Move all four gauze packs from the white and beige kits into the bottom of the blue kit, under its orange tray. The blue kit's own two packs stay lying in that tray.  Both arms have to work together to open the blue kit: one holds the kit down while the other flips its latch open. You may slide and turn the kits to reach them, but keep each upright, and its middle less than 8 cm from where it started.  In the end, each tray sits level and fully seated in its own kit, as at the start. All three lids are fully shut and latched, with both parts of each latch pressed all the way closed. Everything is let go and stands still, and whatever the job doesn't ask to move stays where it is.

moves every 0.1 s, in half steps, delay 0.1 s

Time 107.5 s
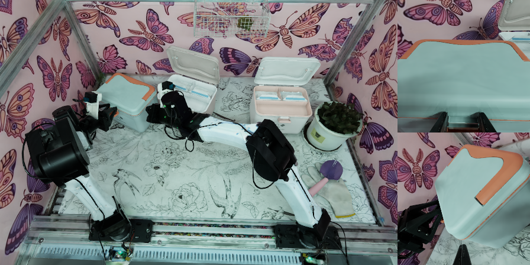C556 R452670390426534558562567540000 L417675400545522587589499454030

L505508488466498504490
L507504486464496506490
L509502486462496508490
L509500486462496508490
L509500486460496508490
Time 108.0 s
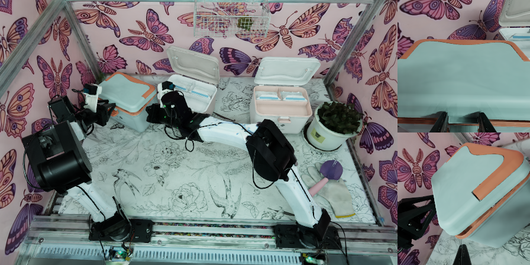C556 R452670390426534558562567540000 L417670401544533583588499453030

L509500484458496510490
L509496484456494510490
L509496482454494510490
L511488487457494512490
L512482491461494512490
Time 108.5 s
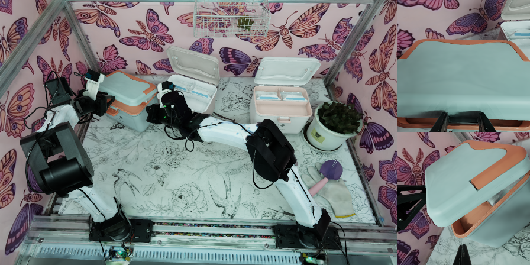C556 R452670390426534558562567540000 L418663403540550576588500453030

L510480502469496512490
L508478508476500509490
L506484508484500507490
L504488508490500504490
L504494504
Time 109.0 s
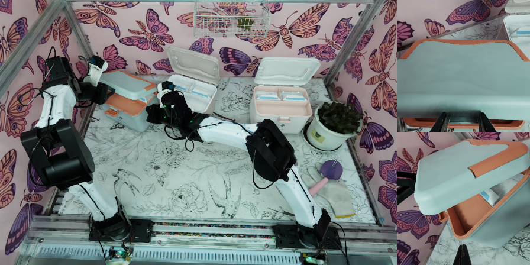C556 R452670390426534558562567540000 L420657405535564568589500454030

L502496502
hold
hold
hold
R485514511498500494500
R469530524494500490500
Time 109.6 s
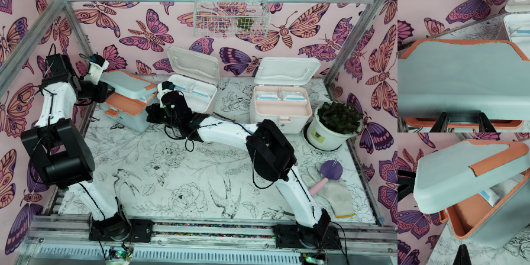C556 R452669390426534558562567540000 L420657405535565567589500454030

R454524536496500492500
R450524539496500494500
R463518526496500494500
R477514515496500494500
R494516500496500492500
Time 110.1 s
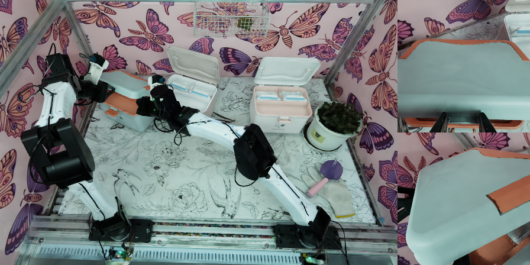C556 R442669399425531559561568541000 L420656405534565567589500454030

R498508496498500494500
R502504496 L502500500502500500514
R502504494 L502500500502500500513
R502504494 L502500500502502500511
R500504494
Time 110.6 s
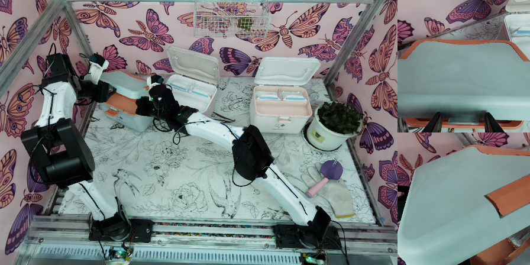C556 R441670399426532559562567541000 L420656405534565567589500454041

R500504494
R500500496
R500496496 L504502498500502498500
R500494498 L508502496500504498500
R500494500 L496474498514506499500
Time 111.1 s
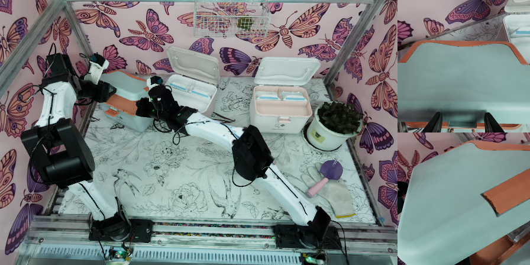C556 R441672398426535558563567540000 L420656405535565567589500454041

R500492500 L484448501528508501500
R500492500 L475474483536506498500
R500492500 L464502464538502494500
R500492500 L470526457536500492500
R500492500 L475526473538500492500
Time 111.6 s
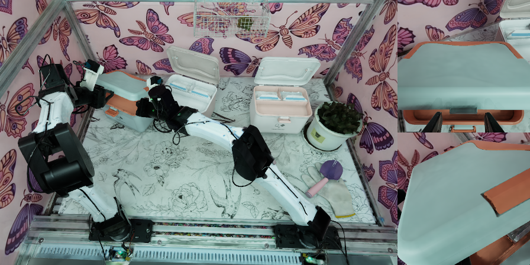C556 R441672398426535558563566541000 L417658401539556573588500453041

R500492500 L484516491540502494500
R500492500 L486510499540500494500
R500492500 L492512500532500492478
R500494500 L498524498522500491478
R500494500 L498510502516500493488
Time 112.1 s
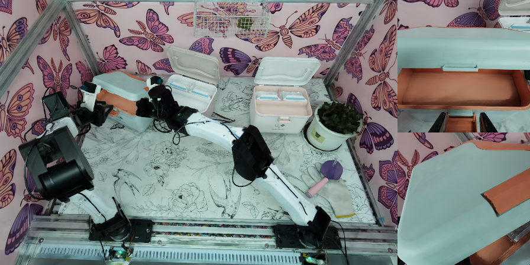C556 R441672398426535558563566541000 L416669396543542580588499453026

R500494500 L494504504510500496500
R500494500 L490496504506498498500
R500494500 L490498502
R500494500 L490504500
R500494500 L490506500
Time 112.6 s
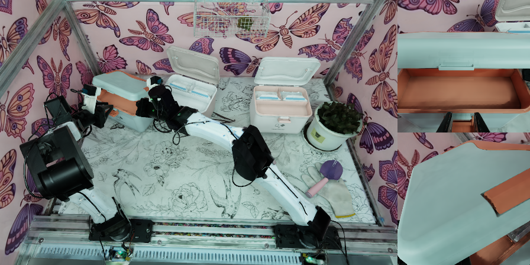C556 R441672398426535558563566541000 L417669397544537582588500453020

R500494500 L492506498
R500494500 L496508498
R500494500 L500506498
R500494500 L500504500
R500494500
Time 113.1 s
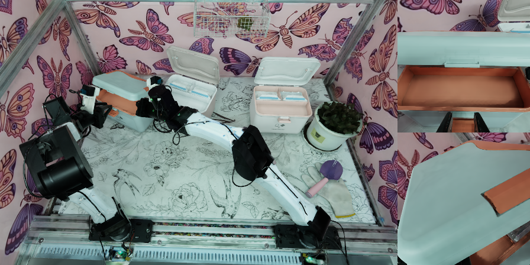C556 R441672398426535558563566540000 L416670397543536582589499454020

R500494500
R500494500
R500494500
R500494500
R500494500
R500494500
R500494500
R500494500
R500494500
R500496500
R500496500
R500496500
R500496500
R500496500
R500496500 L503498522504498500500
R500496500 L506496546506498500500
R500496500 L519508553502500498500
L531512553496500498500
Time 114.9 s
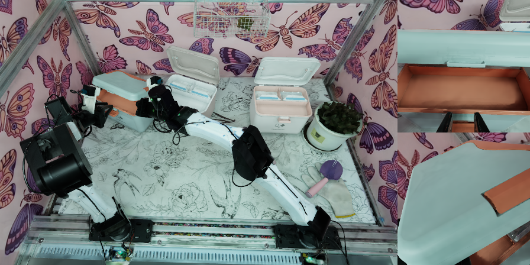C556 R441672398426535558563566540000 L416672399544536582589497454020

R500496500 L522498535490498502500
L509486520486496505500
L499460518484494507500
L503446518482494509500
R496488504502500506500 L511432521483496513500
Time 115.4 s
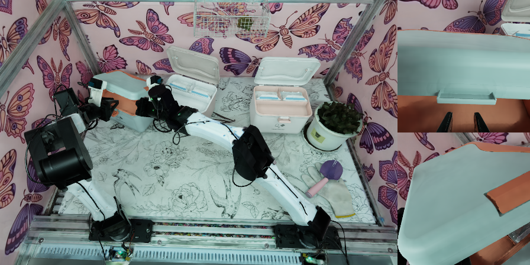C556 R441671398426534558563567541000 L420671405545541579588493454020

R492474506507500512500 L517428521483498515500
R513478489506498508500 L519430521481498515500
R535494472502498502500 L521434521481498515500
R558524451497492486500 L523442527481498513500
R561538445499486478500 L526458531477498513500
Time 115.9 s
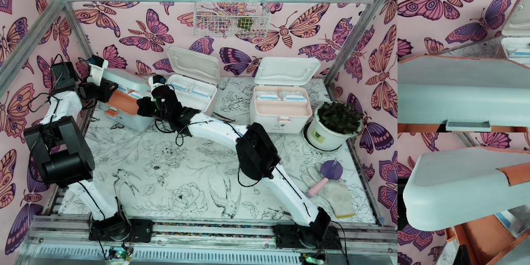C556 R445667395425530559560567543000 L423656412541550576589496454020

R588550454500480464514 L526470539477498511500
R614560464502474450507 L528472545479498513500
R637556483505470442506 L526474543483498511500
R654550502507468436500 L524478541485498511500
R658550504507466432507 L520482535488498509500
